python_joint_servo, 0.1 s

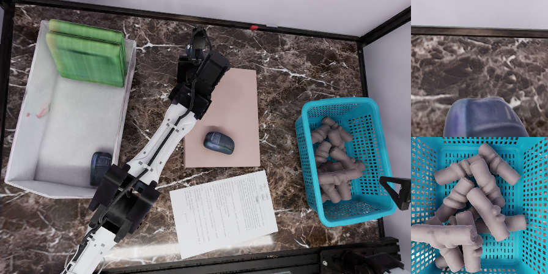R joints 9 69 77 -73 0 0, 261 -370 240, 41 5 -91, 11 -99 0, 96. L joints -34 159 138 -19 -24 -23, 617 81 29, 80 -4 -60, -1 -100 6, 46. Camera 289 202 702, 13 -22 -97, -2 -98 22
right.servo_j([0.165, 1.196, 1.342, -1.277, 0.002, 0.002])
right.gripper.move(0.096)
left.servo_j([-0.589, 2.768, 2.416, -0.327, -0.413, -0.396])
left.gripper.move(0.046)

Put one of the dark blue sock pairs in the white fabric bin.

left.servo_j([-0.590, 2.759, 2.396, -0.306, -0.416, -0.393])
left.gripper.move(0.001)
